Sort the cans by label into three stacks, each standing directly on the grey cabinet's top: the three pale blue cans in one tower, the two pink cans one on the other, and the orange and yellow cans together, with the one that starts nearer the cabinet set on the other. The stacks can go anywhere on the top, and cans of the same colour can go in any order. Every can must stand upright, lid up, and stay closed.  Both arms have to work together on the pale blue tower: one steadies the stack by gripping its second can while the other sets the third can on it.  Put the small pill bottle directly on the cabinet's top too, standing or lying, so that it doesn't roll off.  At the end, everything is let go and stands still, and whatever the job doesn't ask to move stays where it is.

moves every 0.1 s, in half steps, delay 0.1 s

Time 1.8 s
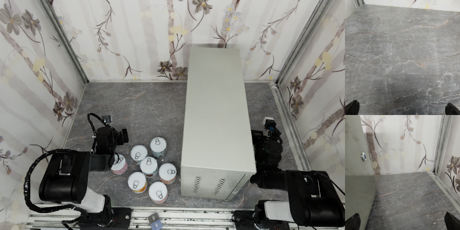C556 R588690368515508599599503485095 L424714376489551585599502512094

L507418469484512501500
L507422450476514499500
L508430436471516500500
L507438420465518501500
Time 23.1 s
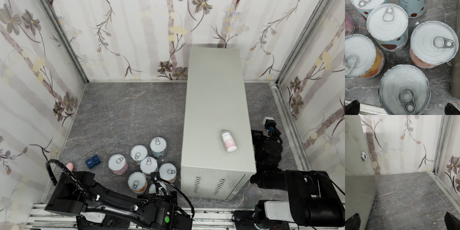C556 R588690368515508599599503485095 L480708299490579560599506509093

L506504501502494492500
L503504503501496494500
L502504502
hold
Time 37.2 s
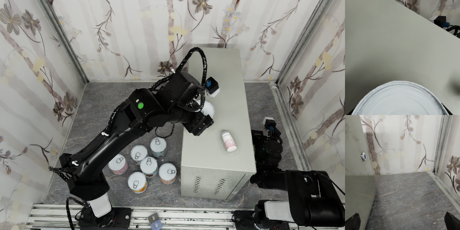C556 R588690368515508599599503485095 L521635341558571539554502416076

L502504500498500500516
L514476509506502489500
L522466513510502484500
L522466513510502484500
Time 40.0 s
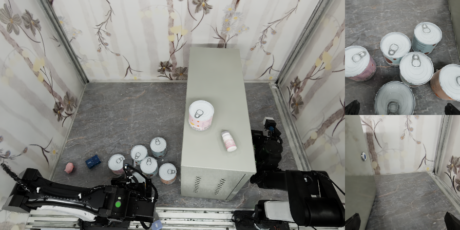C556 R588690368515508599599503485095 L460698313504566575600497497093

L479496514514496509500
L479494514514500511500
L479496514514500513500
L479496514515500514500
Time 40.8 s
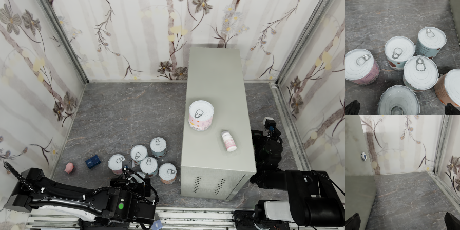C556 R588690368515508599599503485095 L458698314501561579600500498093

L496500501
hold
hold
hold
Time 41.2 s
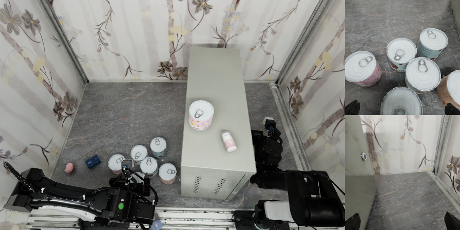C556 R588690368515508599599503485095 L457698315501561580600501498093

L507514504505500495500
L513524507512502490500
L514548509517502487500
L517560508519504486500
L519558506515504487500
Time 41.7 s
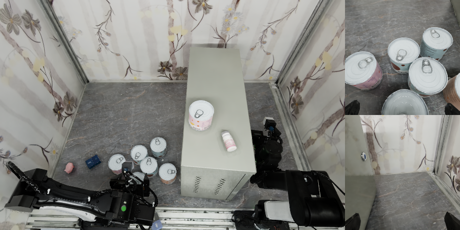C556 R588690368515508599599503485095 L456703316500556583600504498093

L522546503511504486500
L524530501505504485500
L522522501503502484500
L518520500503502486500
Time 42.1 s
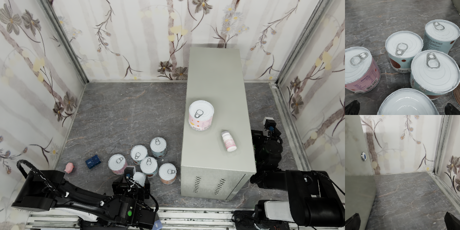C556 R588690368515508599599503485095 L456712317501551586600505496093

L516520499502502490500
L513520499502502492500
L515518499502502492500
L513518499502502492500
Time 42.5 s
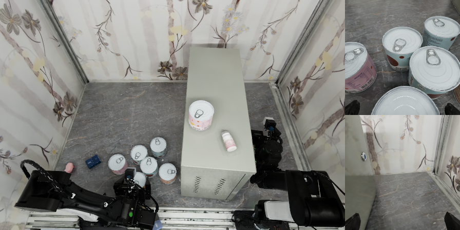C556 R588690368515508599599503485095 L456715317502550587600504496093

L513518499502502492500
L512518501500502492500
L512518501500502492500
L513518499499502494500
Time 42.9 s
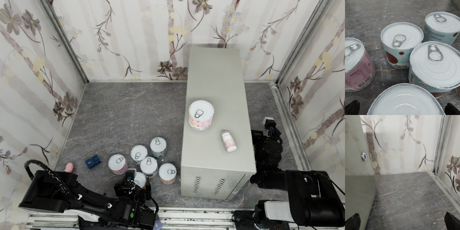C556 R588690368515508599599503485095 L456718317503549587600503495093

L513518499
L512516501
L510516500
L508516500
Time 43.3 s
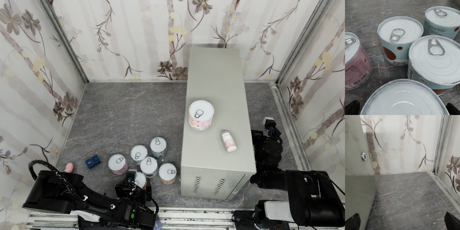C556 R588690368515508599599503485095 L456721317503550587600503494093

L504514501500500498500
L504510501
L506504501
L508502502
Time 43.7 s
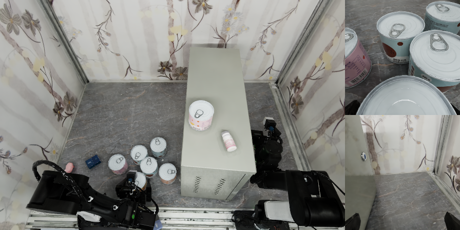C556 R588690368515508599599503485095 L456723317503550587600503494093

L506500501
L506500501
L504500501
hold
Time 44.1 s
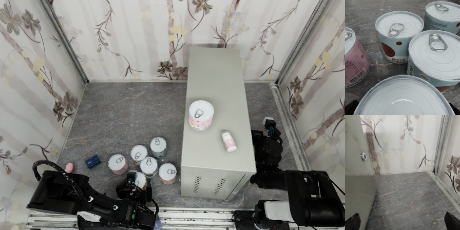C556 R588690368515508599599503485095 L457723317504550587600502494093

hold
hold
hold
hold
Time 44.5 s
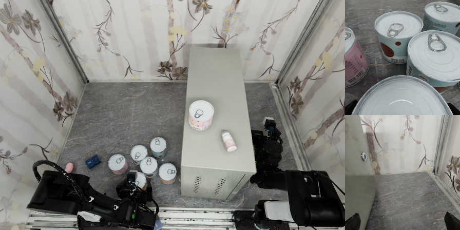C556 R588690368515508599599503485095 L457723317504549587600502494093

L500500500500500500465
L500500500500500500465
L500500500500500500482
L500500500500500500485
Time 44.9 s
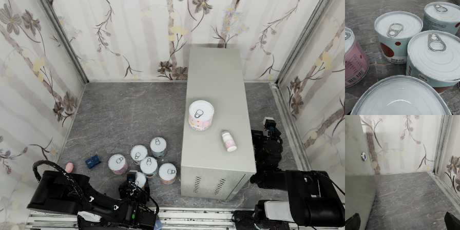C556 R588690368515508599599503485095 L457723317504549587600502494074

L500500500500500500485
L500500500500500500485
L496494499500498502490
L490488498
L490480498
L493472496500500502490
L495462495499502504490
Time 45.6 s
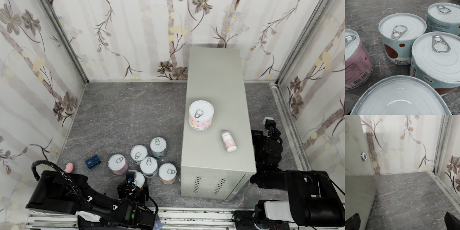C556 R588690368515508599599503485095 L455722317503549587600504495074

L497456493501504506490
L499442494500508508490
L497432495502510511490
L500412498500516510490
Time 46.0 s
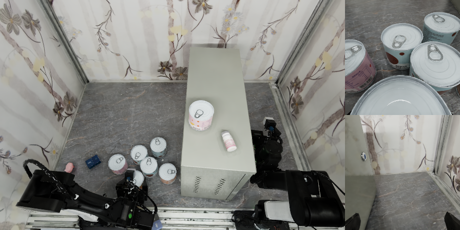C556 R588690368515508599599503485095 L456716317504549587600504493074

L504396499499522512490
L522378505498526510490
L535368510498526510490
L551364519500526510490
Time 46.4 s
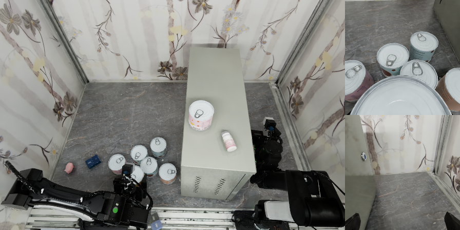C556 R588690368515508599599503485095 L459700317514550586599500484074

L564366524500526508490
L579368531501528506490
L592364536500530498490
L601358544501536494490
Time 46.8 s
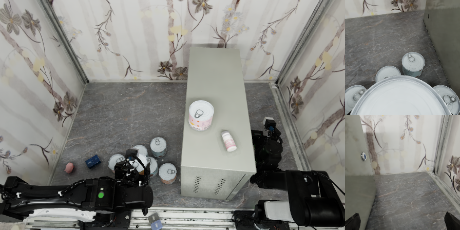C556 R588690368515508599599503485095 L466678323516552584597507477074

L606354549500542490490
L607350556501550484490
L610344560502556480490
L609344562505564478490
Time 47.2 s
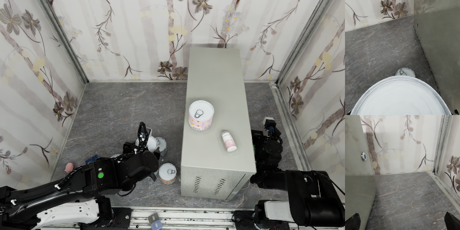C556 R588690368515508599599503485095 L474665332521557580594512467074

L613342563505568477490
L611344565508572473490
L608344566510574472490
L600350567513576470490
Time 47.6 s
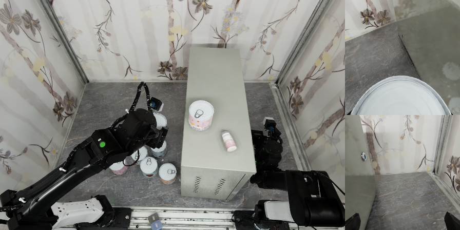C556 R588690368515508599599503485095 L483652347535563569585508448074

L592354567513578470490
L583366561515576470490
L574374555517574469490
L563388538518566471490
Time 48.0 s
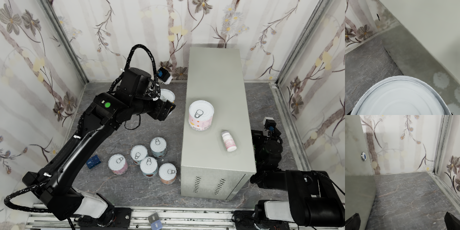C556 R588690368515508599599503485095 L491642364553565555571501430074

L554396526520558472490
L545402512522546472490
L538404506524536473490
L534408495524528473490
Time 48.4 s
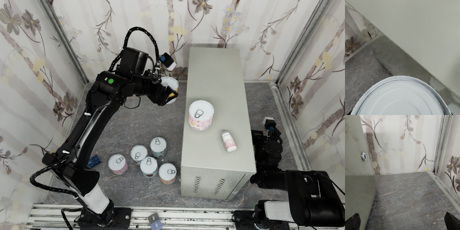C556 R588690368515508599599503485095 L494639373563564543558497419074

L533410489524522474490
L532412486524520474490
L532412486524518474490
L531412488524518474490
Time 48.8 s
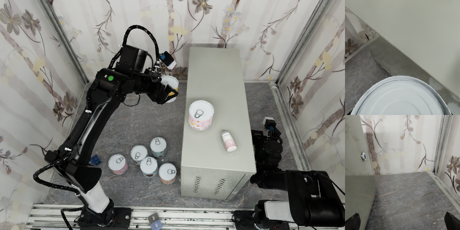C556 R588690368515508599599503485095 L494638373565564541556497417074

L531412488524518474490
L529418490523516476490
L526436493519514479490
L519452498516510485490
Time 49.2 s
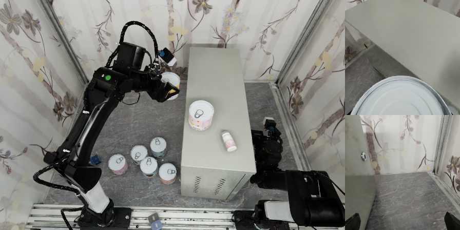C556 R588690368515508599599503485095 L496632372571558541552497414074

L513460499513506488490
L508468502512504492490
L504478501510502494490
L500486500505500497490
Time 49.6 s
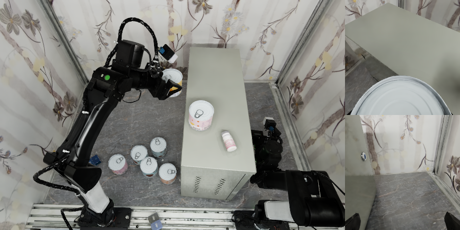C556 R588690368515508599599503485095 L498629373574553541549498413074

L498494500
L495498497
L495500497
L497500497
L497500497
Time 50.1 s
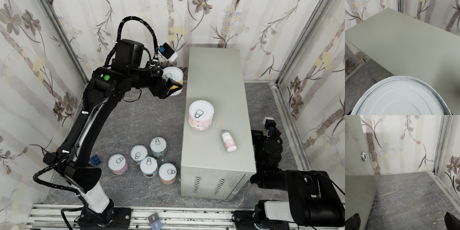C556 R588690368515508599599503485095 L499627373575551541549499413074

L498504500
L498506500
L500506500
L500506500
L498506500
L498506502
L498506502
L509508504497496503490
L521510509495496503490
L549510519495494503490
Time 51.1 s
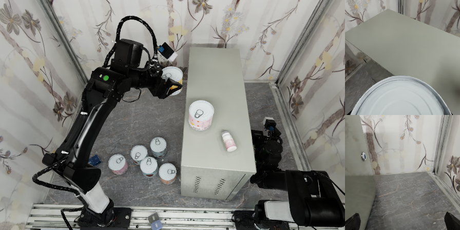C556 R588690368515508599599503485095 L498627373575551542549500413074

L582510526495496503490
L607524535493496505490
L612542541489492506490
L592552540488490508490
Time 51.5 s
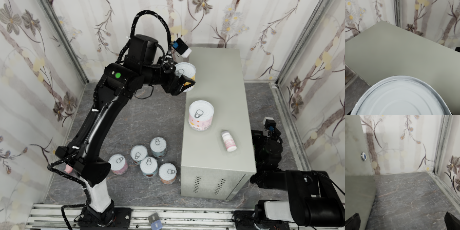C556 R588690368515508599599503485095 L511623373577549542547502412074

L572552538490488506490
L546536534495490503490
L532520531500492500490
L521512527
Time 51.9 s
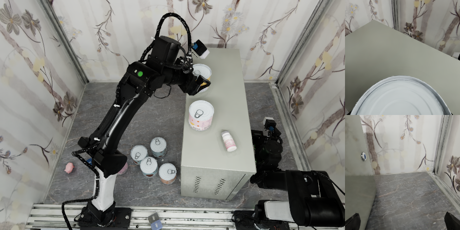C556 R588690368515508599599503485095 L523628377576551541548500412074

L516516522
L515528517
L515534517
L513536515
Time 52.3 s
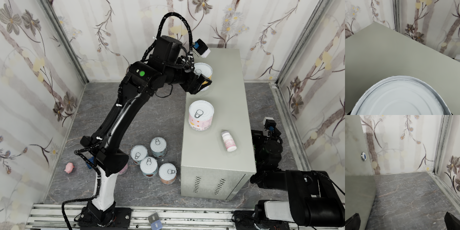C556 R588690368515508599599503485095 L524630378575552541548500412074

L507512508505498497490
L500506500
L500514498500498500490
L502512500
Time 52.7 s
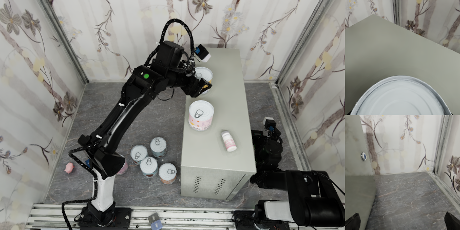C556 R588690368515508599599503485095 L524634379575552541548500412074

L503512503
L503512503
L503512503
L503512503
L503512503
L503512503
L503512503
L502512502
L502512502
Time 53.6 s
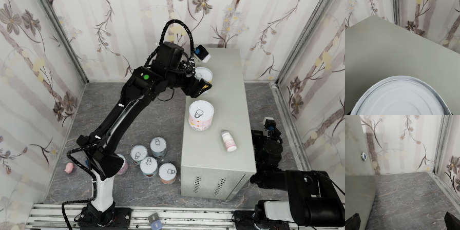C556 R588690368515508599599503485095 L524634379575551542548500413074

L500510502
L498510500
L498510500
L498510500
L498510500
L498510500
L498510500
L498510500
L498510500
L498510500
L498508500
L498508500
L498508500
L498508500
L498508500
L498508500498498502521
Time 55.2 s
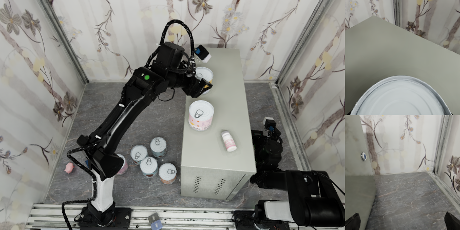C556 R588690368515508599599503485095 L525634379575551542549501413074

L498508500498498502521
L500506500500500502516
L504492501
L505486503505502495500
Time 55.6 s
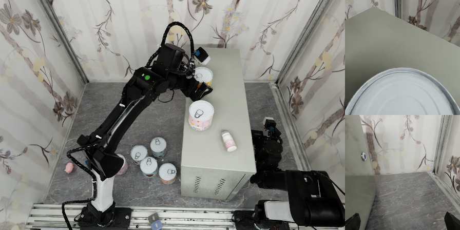C556 R588690368515508599599503485095 L524637379573554542550499413093

L505486503505502495500
L495484495507504495500
L487480485507506495500
L454478468505508497500
L425466451505510497500
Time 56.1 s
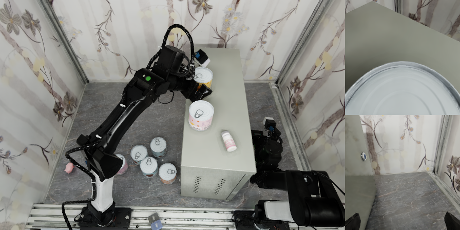C556 R588690368515508599599503485095 L523639378572556540550499413093

L391462436507512497500
L369468433506510499500
L364488436506510499500
L369504441506512499500
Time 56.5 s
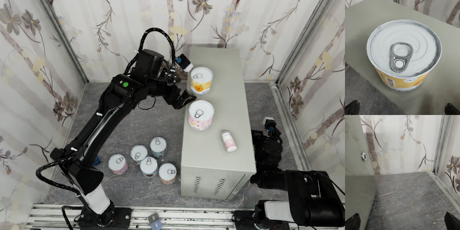C556 R588690368515508599599503485095 L506636369573556540548499412093

L377530445504512499500
L382546450504512499500
L389560445502512498500
L394564442505512497500
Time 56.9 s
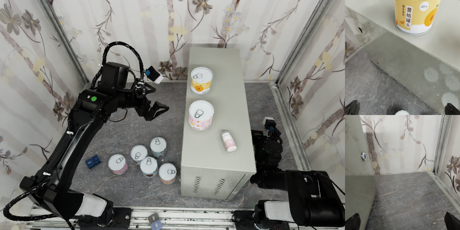C556 R588690368515508599599503485095 L483642362572557540550499413093

L403568438505510495500
L407572437507510495500
L415576439508510493500
L419580440508508493500
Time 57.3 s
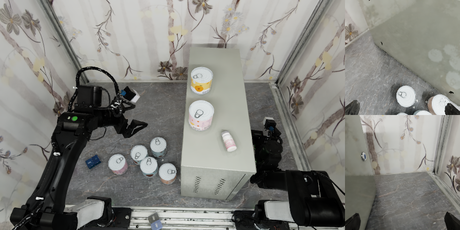C556 R588690368515508599599503485095 L464655353570557543552499415093

L426590437508506493500
L430594434508504493500
L436598435508502491500
L440598438508498490500
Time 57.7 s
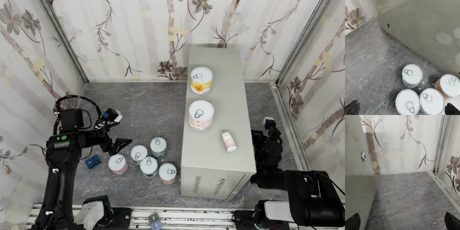C556 R588690368515508599599503485095 L446673344567556549558502419093

L443604443510494490500
L448604448514492493500
L458602450514490493500
L463596453514488493500
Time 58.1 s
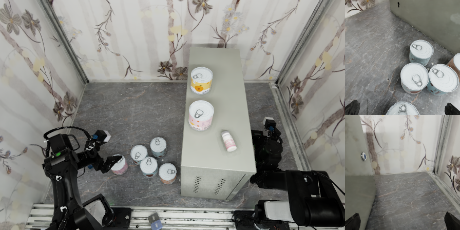C556 R588690368515508599599503485095 L435691337562555556566502425093

L474582462512488492500
L480568469510490492500
L492544478508492490500
L502528482505492485500
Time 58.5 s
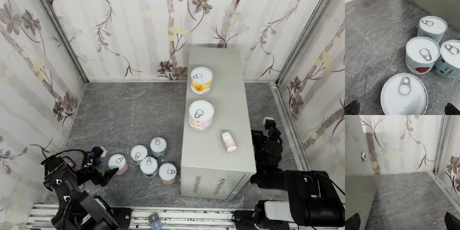C556 R588690368515508599599503485095 L428706331555555563574503432093

L510508490505496485500
L514496493505500485500
L515490497505500485500
L515490495503500484500
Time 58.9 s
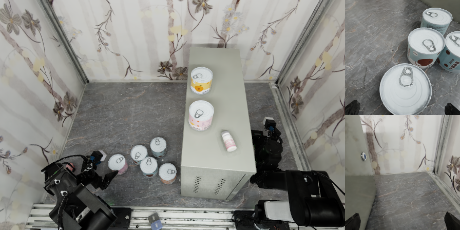C556 R588690368515508599599503485095 L427710329554555564575504434093

L517488496503498484500
L517488496502498482500
L515488495501498484500
L513492497501498486500
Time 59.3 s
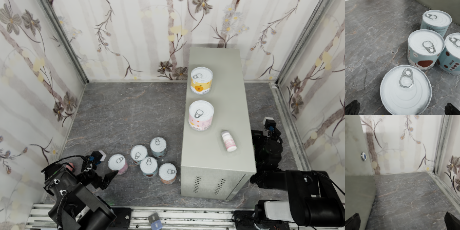C556 R588690368515508599599503485095 L427709330555552565575504434093

L511496496498500489500
L507500497497500493500
hold
hold
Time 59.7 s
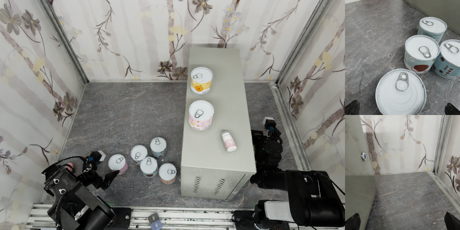C556 R588690368515508599599503485095 L429708329557549565575500434093

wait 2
L499500506
L497502512500496502500
L502502521
L505502526
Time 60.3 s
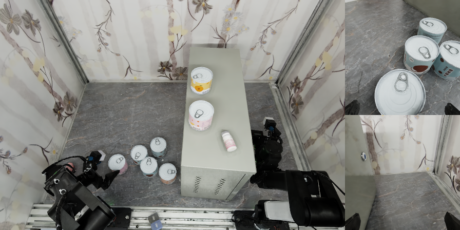C556 R588690368515508599599503485095 L429709330557549565576498435093

L508500530
L505500534499494504500
L505504536499494504500
L501508535501492506500
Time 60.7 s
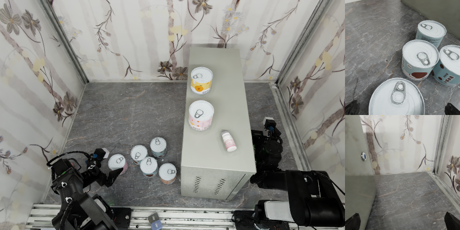C556 R588690368515508599599503485095 L433709332559549564575498433093

L495514532501492506500
L490516528502492509500
L486514526502492511500
L485516521504494511500
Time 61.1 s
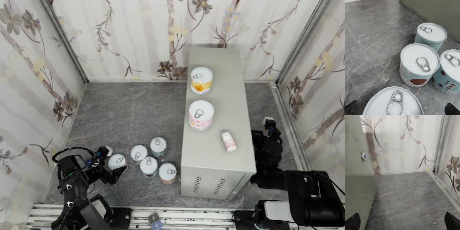C556 R588690368515508599599503485095 L436710335560548564575496434093

L486518519503494513500
L486518517503496513500
L486520517503496513500
L484520517505496513500
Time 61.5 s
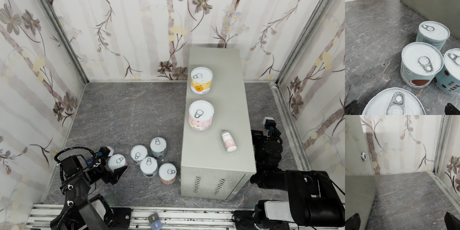C556 R588690368515508599599503485095 L436712336560548565575496434093

L484520517505496513500
L484518517505496513500
L484518517505496513500
L484518517505496513500
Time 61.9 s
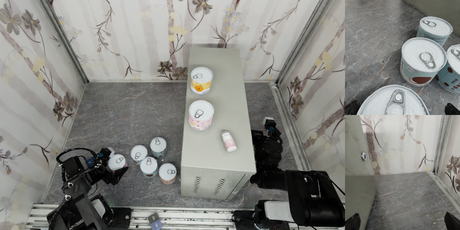C556 R588690368515508599599503485095 L436716336560548564575495434093

L484520515505496513500
L484518515505496513500
L483518515505496513500
L482518517505496513500
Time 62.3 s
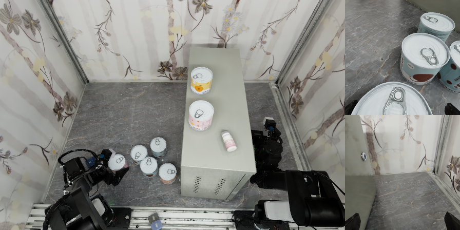C556 R588690368515508599599503485095 L437718335560548564575495434093

L485518513503496513500
L487518512501496513500
L485512511503496513500
L485508513504496511500
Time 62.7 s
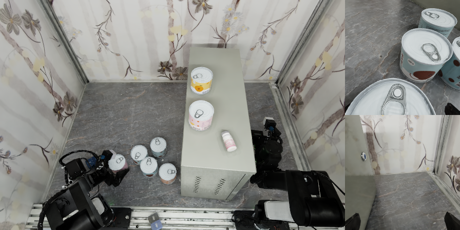C556 R588690368515508599599503485095 L437721335560548564575495434093

L485506513504496511500
L485506513504496511500
L485504513504496511500
L485504511502496511500
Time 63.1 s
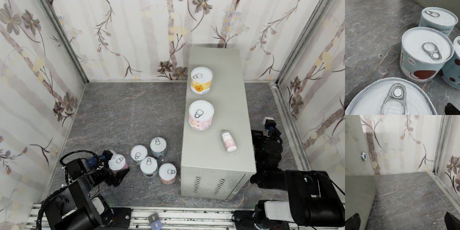C556 R588690368515508599599503485095 L437721335560548564575495434093

L488504510502496511500
L490502508500498508500
L495500505
L497498503
